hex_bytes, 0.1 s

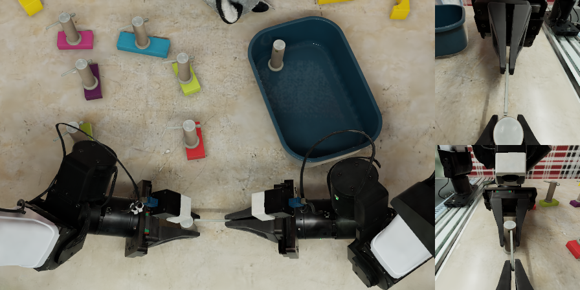R 22 791 186, -98 20 2, 2 -2 100, 3. L -44 817 185, 90 43 -2, -2 0 -100, 20. Camera 853, 0 93 36, 100 0 0

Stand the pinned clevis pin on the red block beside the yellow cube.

8047FA7FF800800800FFF800800800800800800FFF
